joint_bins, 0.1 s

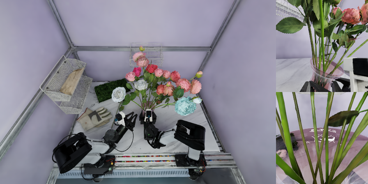R joints 66 107 37 74 67 -3, 292 -21 162, 100 -1 1, -1 -100 1, 68. L joints -49 74 5 84 -9 -15, 229 75 227, 74 -63 25, -67 -67 30, 29. Camera -119 58 888, 63 -1 -78, -1 -100 1

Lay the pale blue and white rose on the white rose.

128 128 128 128 128 128 73 127 128 128 128 127 128 82
